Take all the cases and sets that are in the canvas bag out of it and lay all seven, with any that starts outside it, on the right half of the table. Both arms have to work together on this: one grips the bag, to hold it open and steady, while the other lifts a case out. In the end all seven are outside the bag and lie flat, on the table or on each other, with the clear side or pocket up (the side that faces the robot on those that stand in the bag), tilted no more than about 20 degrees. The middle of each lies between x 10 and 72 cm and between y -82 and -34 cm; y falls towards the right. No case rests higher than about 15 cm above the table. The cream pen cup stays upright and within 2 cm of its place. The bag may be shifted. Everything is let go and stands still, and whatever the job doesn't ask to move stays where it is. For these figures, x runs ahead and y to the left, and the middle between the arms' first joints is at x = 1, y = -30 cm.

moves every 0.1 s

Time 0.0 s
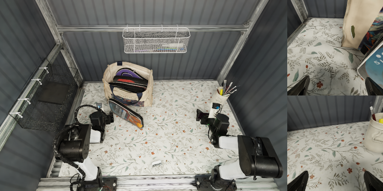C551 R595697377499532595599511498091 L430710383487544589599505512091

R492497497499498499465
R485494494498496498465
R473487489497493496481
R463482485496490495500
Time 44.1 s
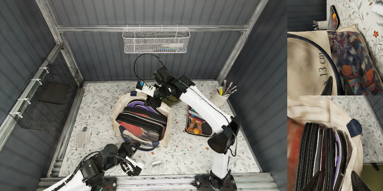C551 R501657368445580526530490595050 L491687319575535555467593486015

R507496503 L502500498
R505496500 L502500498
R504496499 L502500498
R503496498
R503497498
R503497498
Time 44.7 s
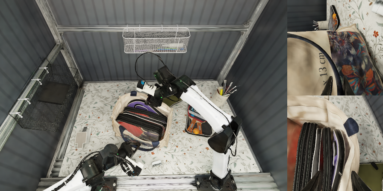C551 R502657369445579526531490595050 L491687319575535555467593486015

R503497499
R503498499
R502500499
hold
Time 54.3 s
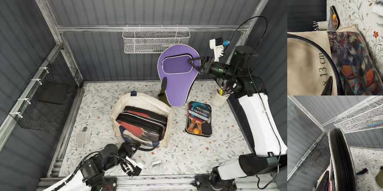C551 R550603380426515566557566549023 L491687319576535555466593486015

R532518510487512523490
R530528513488513523490
R528532516490514522490
R525535523491515522490
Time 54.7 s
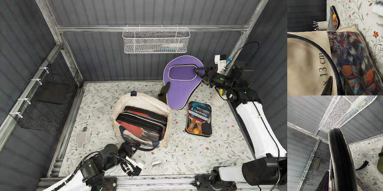C551 R560622385434517573548585523023 L491687319576535555466593486015

R523536530492516521490
R519534540494516520490
R517534549494517519490
R514538558493517518490
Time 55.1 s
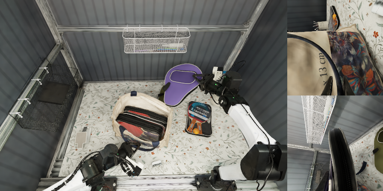C551 R566642396444520581535594501023 L491687319576535555466593486015

R512541560492517518490
R510541559493517518490
R506542557493516518490
R502545551496513516490
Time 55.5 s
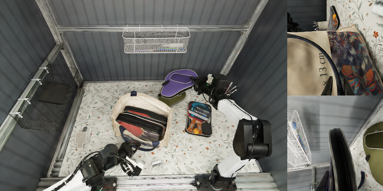C551 R570665412456528585519596479023 L491687319576535555466593486015

R499545547499511513490
R498541540504508509490
R496539535508505506490
R494536528511502504490
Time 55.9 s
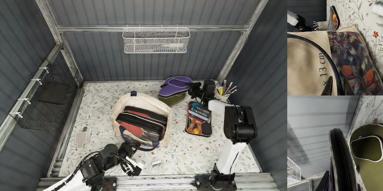C551 R571688423461532586511595470023 L491687319576535555466593486015

R494536521511501503490
R493532514511500503490
R493529509510500503490
R493519507510499502490
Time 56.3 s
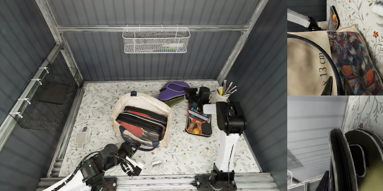C551 R571703426462529588510596473023 L491687319576535555466593486015

R493514505508499502490
R494512503506499501490
R494511502504499501490
R494509501
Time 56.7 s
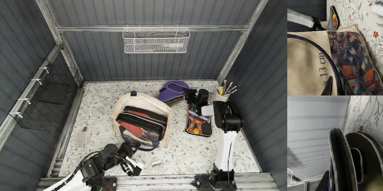C551 R571705427462524589509597478023 L491687319576535555466593486015

R494508500
R494507499
R494507499
R494507499
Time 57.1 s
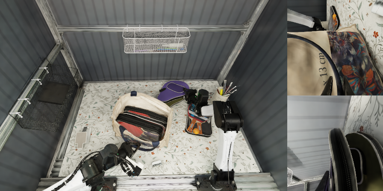C551 R571705427462523590509597479023 L491687319576535555466593486015

R494507499
R494507499
R495506499
R496505499
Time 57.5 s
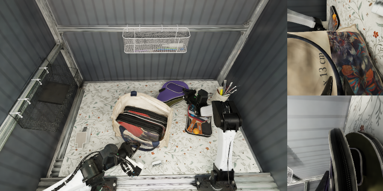C551 R571706427462521590509598481023 L491687319576535555466593486015

R497504499
R499504499
R499504499
R499503499
R499503499
R499503499
R499503499
R499503499
R499503499
R499503499
R499503499
R499503500496500499540
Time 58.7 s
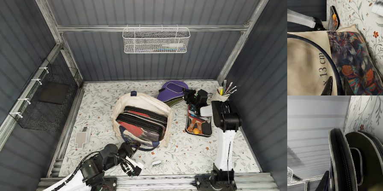C551 R570707427462522590509598480027 L491687319576535555466593486015

R499503501493500498540
R499503502488500495539
R501496505486500492510
R504497498481500490505
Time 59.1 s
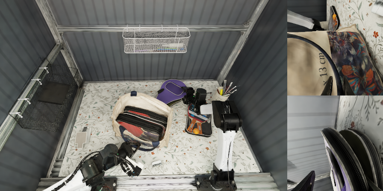C551 R569710427461535585513594467069 L491687319576535555466593486015

R507497490478501489500
R513492480480501490500
R518491473483502490500
R521479472491501492500
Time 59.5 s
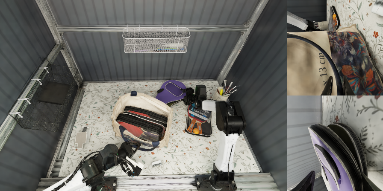C551 R569712421463555574521583449070 L491687319576535555466593486015

R523469472497500493500
R519453483506493491500
R517436496514486488500
R510426503520479486500
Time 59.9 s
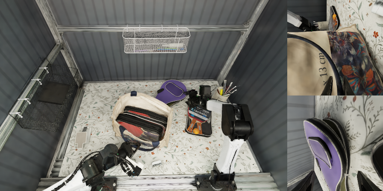C551 R573708412462562568531578446070 L491687319576535555466593486015

R504422503522474485500
R497420494523472484500
R492422484524471484500
R486426468523470484500
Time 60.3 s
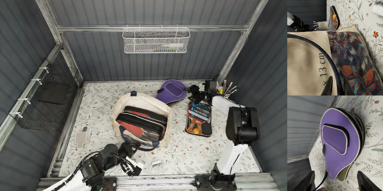C551 R571695410453560565551579465070 L491687319576535555466593486015

R483429459524470484500
R480433451523470484500
R478440444522471484500
R474446441521470484500
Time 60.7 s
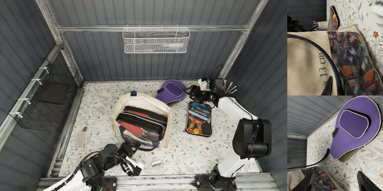C551 R564677394442557559570572499070 L491687319576535555466593486015

R473449439520470484500
R474450440520470484500
R475451439519471484500
R475451440519471484500
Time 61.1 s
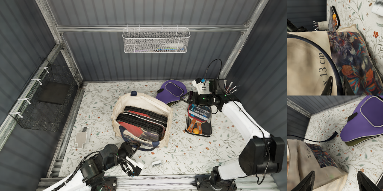C551 R555667376435560547576559529070 L491687319576535555466593486015

R475449442520471485500
R472450449521472486500
R469455455521473486500
R464464466520475486500
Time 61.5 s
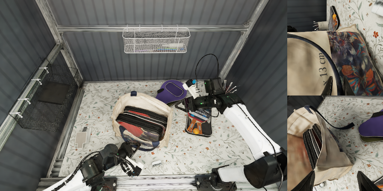C551 R542657360430564533568543560070 L491687319576535555466593486015

R461469476520477486500
R456476490519479486500
R451483502519481486500
R445491513518482487500
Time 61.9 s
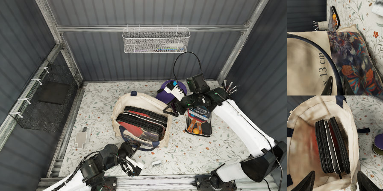C551 R523653354432570522552525582070 L491687319576535555466593486015

R442493519518482488500
R450490521517485491500
R458487520516488493500
R473485515514492495500
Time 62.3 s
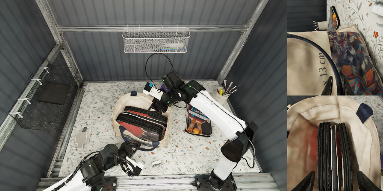C551 R505656358437576516537511592070 L491687319576535555466593486015

R481482513513494497500
R490483511510496499500
R494484510508498500500
R498484509507500501500
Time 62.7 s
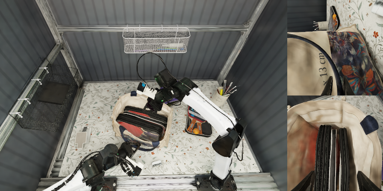C551 R500656360440578515531505595070 L491687319576535555466593486015

R500484507507500502500
R501482507506501503500
R501481507506501504500
R501481508506501504500
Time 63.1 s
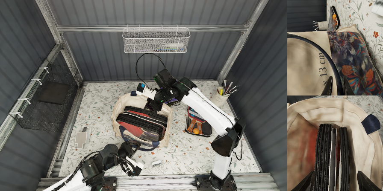C551 R500657359441579515531505595070 L491687319576535555466593486015

R501481508506501504500
R501483507506502504500
R501487506504502503500
R501490504503501503500
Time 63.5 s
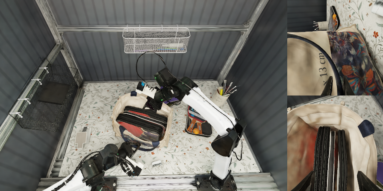C551 R499654360440578518531502595070 L491687319576535555466593486015

R501491503502501503500
R500491501502501502500
R501493500
R501493499
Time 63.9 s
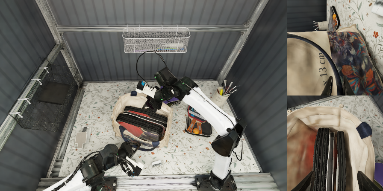C551 R499653361439577519531501595070 L491687319576535555466593486015

R501495499
R501497499
hold
hold
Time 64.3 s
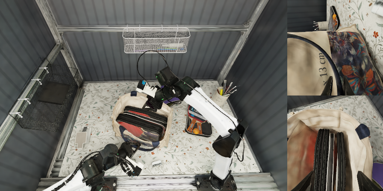C551 R500652361438576520531500595070 L491687319576535555466593486015

hold
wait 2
R496506502500500499468
R493510505501500498468
R488518509502501495484
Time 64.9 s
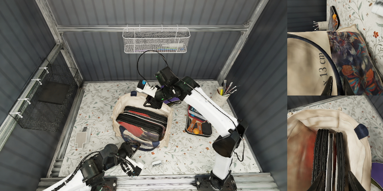C551 R500652361438576521532500595039 L491687319576535555466593486015

R483526513503501493500
R474539518503502490500
R469550521503502488500
R469555523504503487500
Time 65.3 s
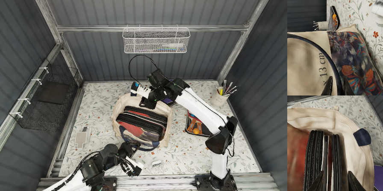C551 R493659366445579526533493594039 L491687319576535555466593486015

R472554522505503487500
R482546516505503489500
R489539511504503490500
R495531507503502493500
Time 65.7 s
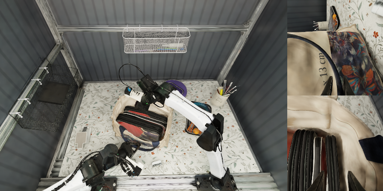C551 R488669370453582532535484592039 L491687319576535555466593486015

R496531504501501493500
R497531502499501494500
R497525500499500495500
R496525499498499495500
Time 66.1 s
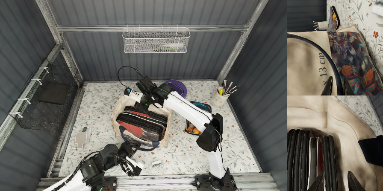C551 R488671371454582534536482592039 L491687319576535555466593486015

R497524498497499496500
R496523498497499496500
R497523498497499496500
R497521498497499496500
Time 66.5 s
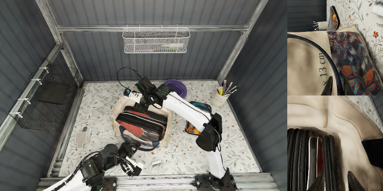C551 R487673371456583533535482592039 L491687319576535555466593486015

R498516498498499497500
R500508499
hold
R500497500
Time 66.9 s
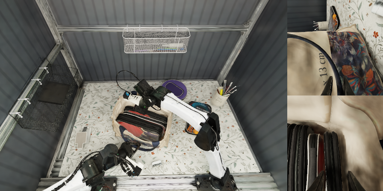C551 R487678371458585531534483592039 L491687319576535555466593486015

R500496501
R500496500
R500496500
R500496500
R500496500
R500496500
R500497500
R500497500
R500504499
R500512498499500500500
R501521497
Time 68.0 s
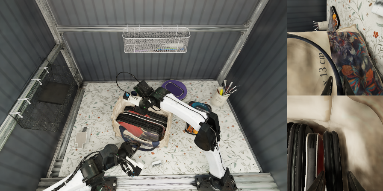C551 R487681371458586531534484593039 L491687319576535555466593486015

R501521496499500500500
R500514498
R500509496499500501500
R501510496
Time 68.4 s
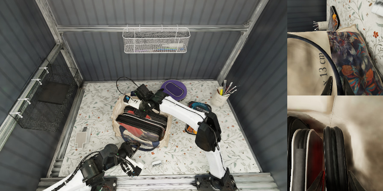C551 R487686371458585531534483592039 L491687319576535555466593486015

R503512496497500500500
R504514496496500499500
R505515495496500499500
R506516495496500498500
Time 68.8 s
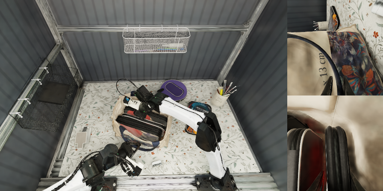C551 R487688370458585531534483593039 L491687319576535555466593486015

R506517495495500498500
R505512497496500499500
R503508498497500500500
R503508498497500500500
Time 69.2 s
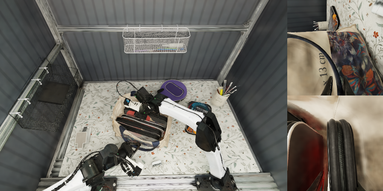C551 R487690369460587530533484593039 L491687319576535555466593486015

R502506498
R502505499
R502504499
R502504499
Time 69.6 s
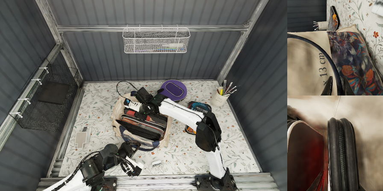C551 R487691369459587529533484593039 L491687319576535555466593486015

R501504498
R500502498
hold
hold
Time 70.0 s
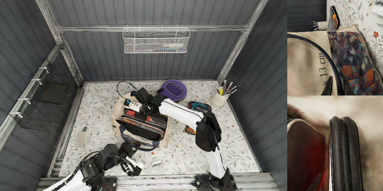C551 R487692368459587528533486593039 L491687319576535555466593486015

hold
hold
hold
hold
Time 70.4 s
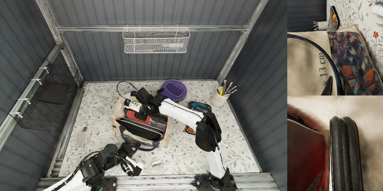C551 R487692368459587527533486593039 L491687319576535555466593486015

hold
hold
R501500500500500500462
R501500500500500500462
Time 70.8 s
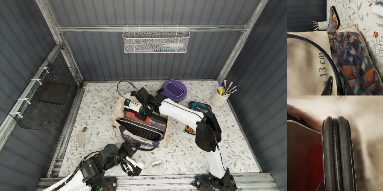C551 R487692368458587526533488594018 L491687319576535555466593486015

R501500501501500499481
R502499503502500499485
R502499502502500500485
R502498502502500500485
R504489499505499505490
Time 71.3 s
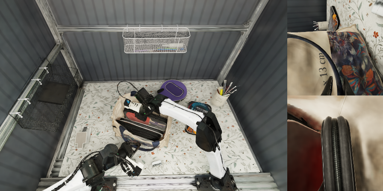C551 R487692367457586526533488594016 L491687319576535555466593486015

R506480496507498510490
R508469493511497516490
R508462491512496520490
R506456489514495525490
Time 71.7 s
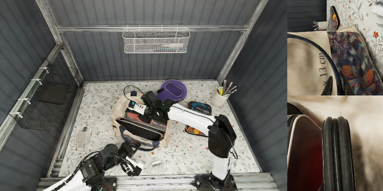C551 R491687363446578532532484593016 L491687319576535555466593486015

R502451488516494528490
R501448487515493530490
R500445486514493531490 L498500503
R500441487513493531490 L497500504
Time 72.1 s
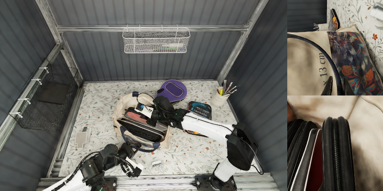C551 R494678358428558538531479592016 L492687318577535553466593487015

R501436487512493531490 L497500504500497500490
R502431487511493532490 L497500504500497500490
R503430488511492533490 L497500504500496501490
R495427490510493529490 L497500505500496501490
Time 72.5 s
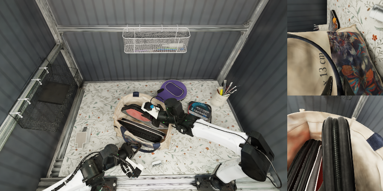C551 R496665354415536538533479592016 L492687318578535552466593488015

R486422491510493526490 L496500506500496500490
R478411493510494522490 L496500506500496500490
R474393495511495521490 L497500505500496501490
R475374498509495520490 L497500504500497500490
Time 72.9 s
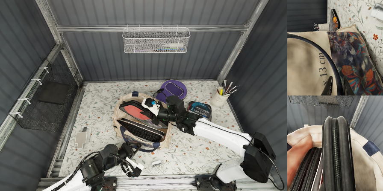C551 R494659354413533537534483593016 L492687318577535553467593487015

R478363501506496520490 L498501503
R486357502500497520490 L499502501
R494357501495498519490 L500504498500502503490
R506352501496499520490 L499508496501503506490
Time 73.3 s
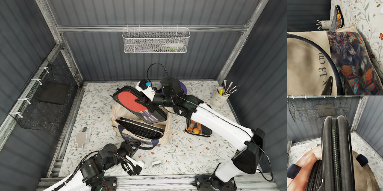C551 R488632358413534534535496594017 L492685319577533555470594486015

R517351499498500519490 L498509497501502506490
R541403512493503518490 L498502502
R554460529484506514490 L497499505500496500490
R565499540478508513490 L497499505500497500490
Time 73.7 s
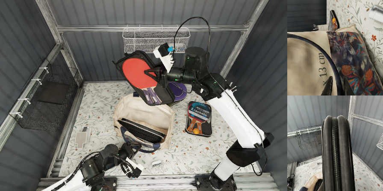C551 R503602366411520542544507590017 L492687317578536552466593487015

R570494539480510517490 L497499505500497500490
R574470523487509524490 L497499504500497500490
R577445508494508529490 L498499504
R578433496500508531490 L498499504
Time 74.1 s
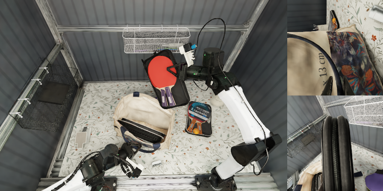C551 R530612383420525554560540570017 L492687317578536552466593487015

R579437493502509530490 L498499503
R576460491500510528490 L498499503
R570479490497509527490 L498499503
R564497488496509526490 L498499503
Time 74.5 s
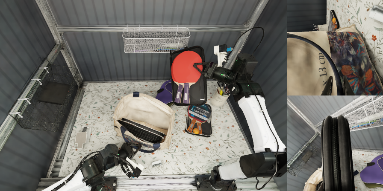C551 R561614386430515570562562548017 L492687318578536552466593487015

R560503487496509525490 L498499503
R554509485498509524490 L498499503
R550510484499510523490 L498499502
R545514485499511522490
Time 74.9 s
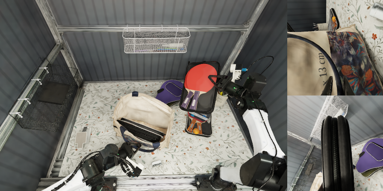C551 R583633384443514581551583521017 L492687318577536553466593486015

R541515487499511521490
R536516490498512520490
R533518494498512519490
R529520498497513518490
